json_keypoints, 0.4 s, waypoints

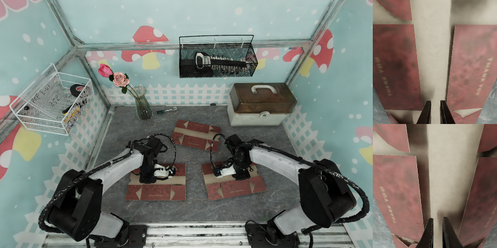R 234 -193 39, -2 -1 -100, 99 15 -3, 11. L 220 204 45, -2 1 -100, -100 1 2, 10. Camera -52 41 797, 62 0 -78, -1 -100 0
{"right": {"points": [237.2, -191.7, 158.6, 219.2, -195.6, 39.0, 249.4, -191.0, 38.2]}, "left": {"points": [222.7, 203.3, 164.7, 205.5, 204.6, 45.0, 235.3, 204.3, 44.4]}}

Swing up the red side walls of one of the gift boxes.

{"right": {"points": [236.5, -192.7, 144.3, 214.7, -196.6, 24.5, 256.7, -190.1, 24.2]}, "left": {"points": [222.7, 200.6, 140.8, 207.2, 201.9, 20.9, 237.0, 201.8, 20.7]}}
